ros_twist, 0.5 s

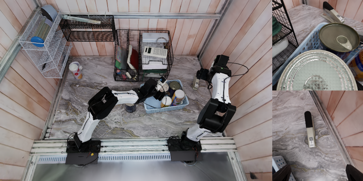R 363 -470 198, 50 -25 -83, -43 -90 1, 86. L 353 -194 94, 51 -72 -47, -82 -58 0, 83. Camera -189 0 948, 53 -2 -85, -2 -100 1

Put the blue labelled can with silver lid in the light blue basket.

right_twist: {linear: {x: 0.000, y: 0.000, z: 0.000}, angular: {x: 0.00, y: 0.00, z: 0.00}}
right_gripper: {position: 0.087}
left_twist: {linear: {x: 0.001, y: -0.001, z: 0.002}, angular: {x: -0.01, y: 0.00, z: 0.00}}
left_gripper: {position: 0.087}
